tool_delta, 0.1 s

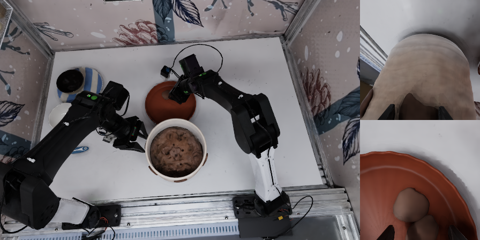R -35 806 441, -52 82 25, 49 5 87, 56. L -132 694 185, 54 80 -25, 19 18 97, 47. Camera 840, -1 93 36, 100 1 0

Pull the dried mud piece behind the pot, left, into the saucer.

R515496468501499501501 L500502503501500500490
